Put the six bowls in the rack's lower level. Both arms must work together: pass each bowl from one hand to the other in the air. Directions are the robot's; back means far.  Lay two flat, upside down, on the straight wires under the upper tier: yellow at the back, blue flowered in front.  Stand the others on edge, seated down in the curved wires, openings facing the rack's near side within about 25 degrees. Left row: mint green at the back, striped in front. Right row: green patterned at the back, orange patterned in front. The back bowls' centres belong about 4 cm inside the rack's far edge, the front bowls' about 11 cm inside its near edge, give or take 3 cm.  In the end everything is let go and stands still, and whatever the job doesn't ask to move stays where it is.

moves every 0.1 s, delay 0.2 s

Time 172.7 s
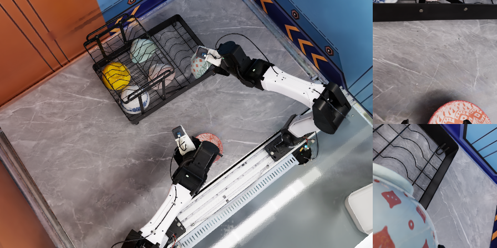C574 R520805411457561566536445575008 L496813330486571569589479540041

R492498504504498502494 L508522476478504492500
R493499504503499501494 L508520477479503492500
R495501503 L507518478480503493500
R497502501 L507516480482503494500
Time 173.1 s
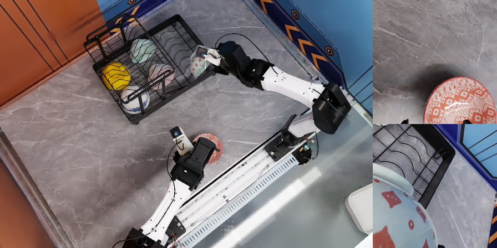C574 R519804412455559567536443574008 L498818326495582556587476543041

R499500500 L506516480482503494500
L506515480482502493500
L505515480482502493500
L504513482484502495500
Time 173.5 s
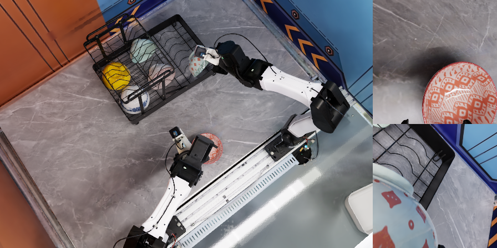C574 R518804413455558568536443574008 L500820324502588548585474545041

L503512484485502496500
L502510485488502498500
L501508486489502499500
L501507486491502499500
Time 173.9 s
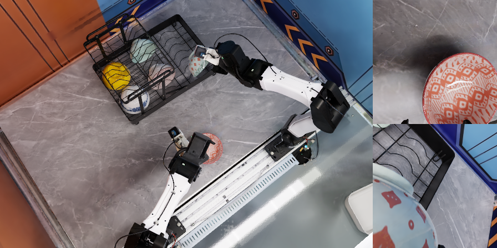C574 R518804413455558568536443574008 L501822322506591541583473548041

L501507487491502500500
L500507487491502500500
L500506489492502501500
L499504491494501501500
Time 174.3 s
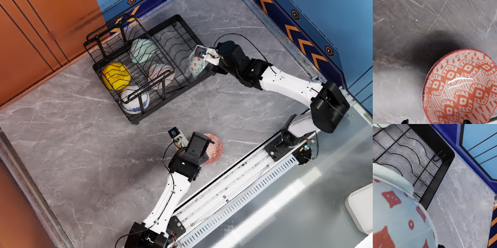C574 R518804413455558568536443574008 L501823321508593537583473549041

L499503494497501501500
L499501497
hold
hold
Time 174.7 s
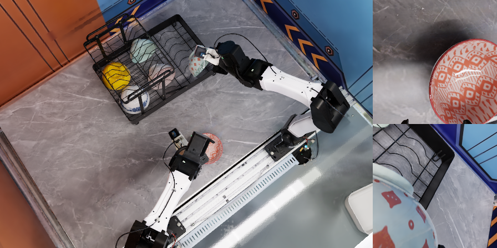C574 R518804413455558568536443573008 L501824319508594533584476549041

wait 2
R496495510504502502494 L501503505502501499500
R491490519509505504494 L502507509504501498500
R483491531513508506494 L501516512504501498500
R476492541517510506494 L500526512
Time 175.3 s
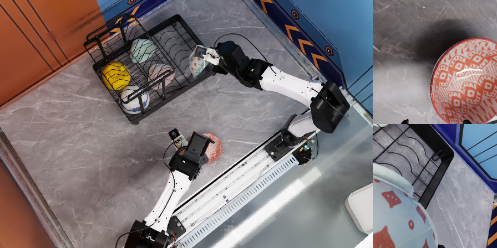C574 R519804413456558569537442573008 L501824319508594533584476549041

R477490537516509506494 L499527509
R475486538518509507494 L501527508501500500500
R472482540519510508494 L502524508
R473481537518509508494 L502522507
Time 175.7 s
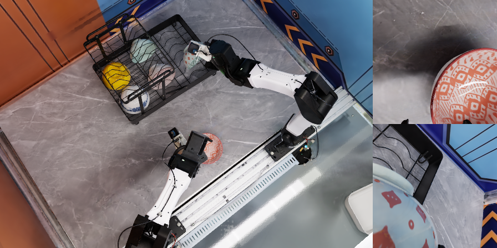C574 R514809422462552577542436564008 L501830322508594534584475549041

R474484539519509507494 L502522506500500500500
R476484540519510507494 L503522507
R478483538518509507494 L503519506
R478485539519510507494 L502517503500500500500
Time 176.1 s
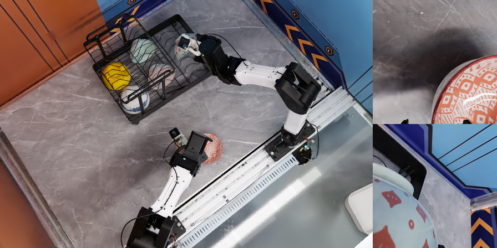C574 R506811431467541585548429552008 L501835324508594534584475549041

R479487539520511508494 L502514501499500501500
R483486533517510507494 L502512500
R483495527515509507494 L501510499499500501473
R482501522514508506494 L501506499500500500473
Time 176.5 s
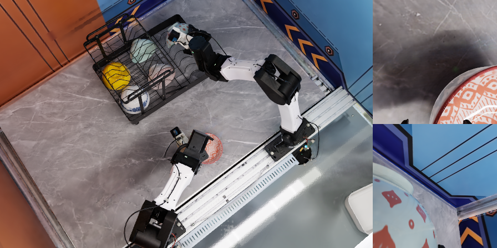C574 R498814443475526593554424536008 L502840325508594532584476549041

R481506517513507506494 L500504499501500500485
R483513510510505505494 L501505499
R490509505507503504494 L501505499
R494502505506502504494 L500504498
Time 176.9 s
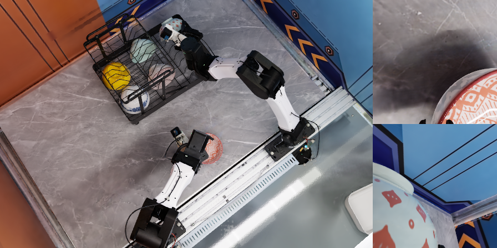C574 R493819448479519596556422527008 L502840325508594532584476549015

R497495505506502505494 L499503499
R498495505506502505494 L499502499
R499499504505501505494 L499502499500499500486
R499503504504501504494 L499501499500499500486
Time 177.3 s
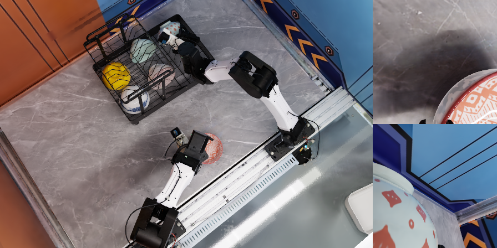C574 R492823448481517597557421525007 L502841325508594533584476549015

R499506503503501503494 L499501499499499501495
R499507503503501502494 L498502497
R500508502502501502494 L498501498
R500507501 L498501498
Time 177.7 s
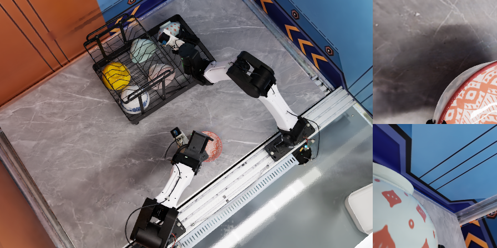C574 R492825448481515597558422524007 L502841325508594534583475549005

R502505500502501501494 L498501498
R503505498501501501494 L498501498
R505508496499501499494 L498501498
R506511494497500498494 L498501498
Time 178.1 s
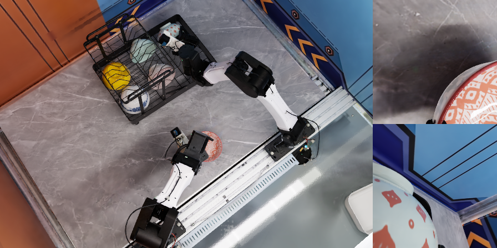C574 R492827448481515597558422523007 L502841325508594534583475549005

R506513494494500495494 L498501498
R507514495491500492494 L498501498
R506512496489500490494 L498501498
R505511497487500487494 L498502498
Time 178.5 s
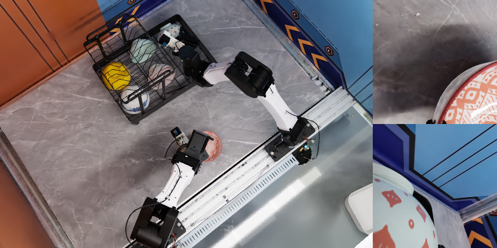C574 R492827448481516597559423524007 L502841325508594533583475550005

R504510500486500486494 L498501498
R503510501485500486494 L499501498
R503511501485499486494 L499501499
R502511500484499486494
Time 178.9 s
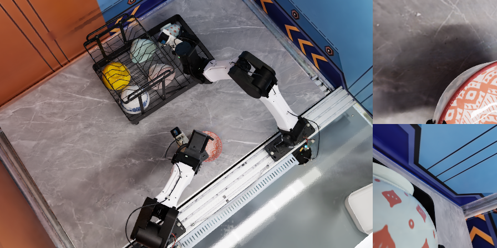C574 R492827448483524596555422529007 L502841325508594533583476550005

R502511500484498487494
R502511500484498487494
R502509499486498489494
R501508499487498490494
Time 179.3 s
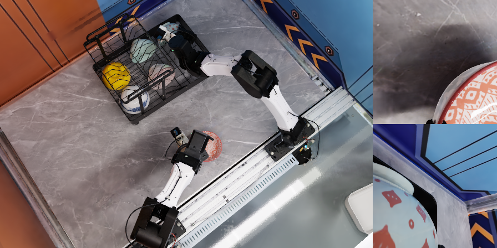C574 R491827449487535593548421537007 L502841325508594533583476550005

R501506500489498492494
R500504501492498495494
R499503502494499497494
R500503503496500498494
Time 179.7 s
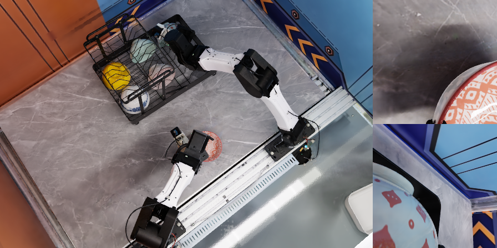C574 R490826450488544589542421545007 L502841325508594533583476550005

R500503503497500499494
R501505503
R502506503
R502506503
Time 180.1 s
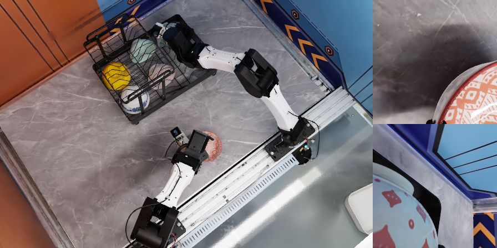C574 R489825450488547588541422547007 L502841325508594533583476550005

R502506503
R502505503
R501505503
R501504502
R501502501
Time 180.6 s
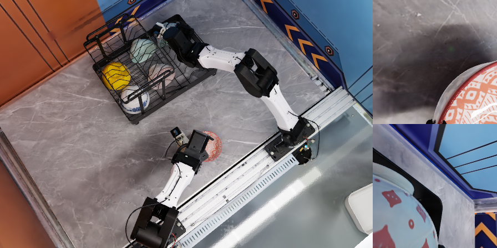C574 R489826450488548587541422548007 L502841325508594533583476550005

hold
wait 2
R499500499500500500514 L498497496498500500496
R499500499500500500512 L497493492497500501496
R499500499500500500510 L495480496499500503496
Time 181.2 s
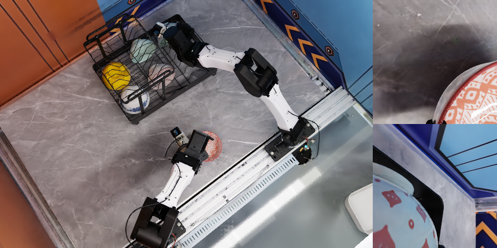C574 R490826451489548587540422548008 L502841325508594533583476550005

R500502499 L495467501503500504496
R503501495 L492458510511500506496
R505499492 L494451521519501507496
R511499482498500499500 L498446532527502507496
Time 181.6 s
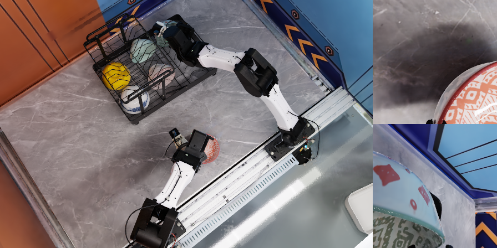C574 R490826451489548587541423548019 L498839322500596528584485552005

R519498473496500499500 L501443539532503507496
R527491465492500500500 L502444541533503507496
R531480463490500502500 L503445542533503506496
R528478469490500503500 L505451538530502504496
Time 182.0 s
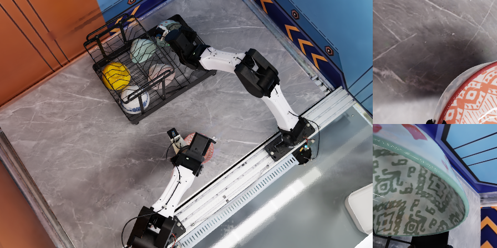C574 R493829447490551585540424551019 L493833323486592537587493549005

R530482468488500503508 L505454535529502503496
R533490465486501502508 L505455532528502503496
R538496460483501500500 L504454531529502503496
R535492456484501500505 L504451532530501503496
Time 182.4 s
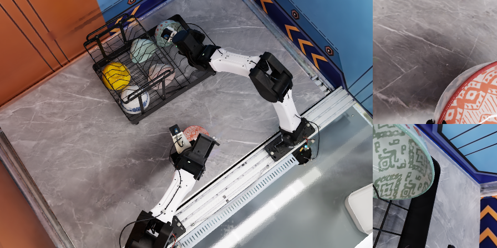C574 R499821439487556582545430555024 L491827328476583551589497546005

R531489453485502500505 L504450532531501502496
R528489451486502500500 L504449532530501502496
R524491448486501500505 L504447530531501502496
R523493447486500499505 L505445530531501503496
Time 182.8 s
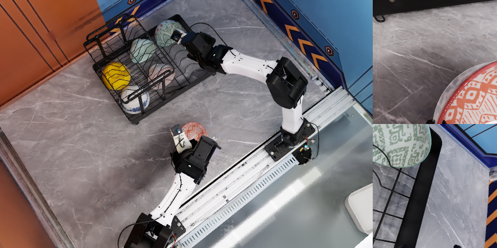C574 R507815429486564575550439561031 L489823331469573561590502544005

R522493448487500498500 L505443528531501503496
R522492448487500498505 L505441528532500502496
R522492448487500497505 L504439527532500502496
R521491449488500497500 L504438525532500502496
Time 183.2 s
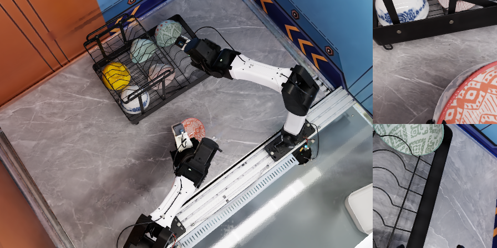C574 R510808414482570569552448567037 L487819335462559571591508542005

R522489450489500498500 L504436524532500502496
R521485451489500499500 L504434522533500501496
R521482452489500500500 L504433521533499501496
R522481452489500500500 L503435518532499500496
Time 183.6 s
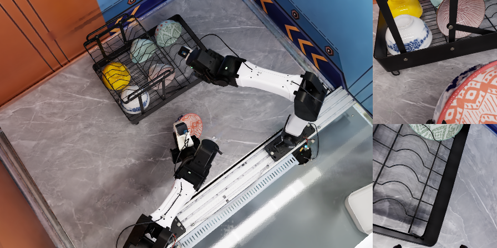C574 R512805402481576563552453572040 L485814338457547577590514541005

R524484452489500499500 L503437515530499499496
R526486452488500498500 L503441513529499498496
R526487452487500499500 L504447510525499496496
R525488451487500499500 L505453509523500494496
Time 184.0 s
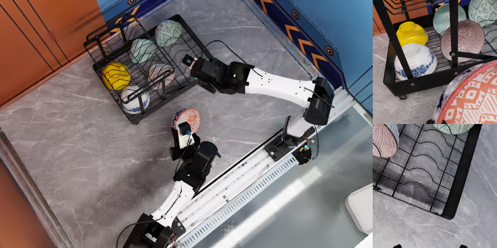C574 R514798388477579556553462576040 L484808340454532583589519542005

R524489452487500499500 L505458508520500493496
R519490452486500500500 L506462507519501492496
R514491452486500501500 L506464507518501491496
R512492455487500501500 L507465507517501490496
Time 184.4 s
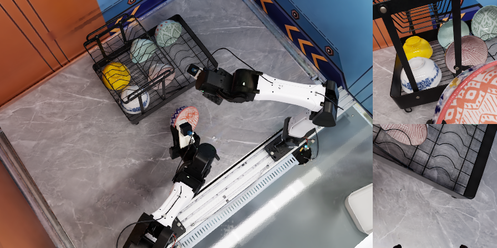C574 R516792375472584547553472580040 L483805341451525584587521544005

R508494459488499500500 L507466507517501490496
R507496466490499499500 L507466507517502490496
R505498473492499499500 L507467506516502490496
R505502478494499497500 L506470505514501490496
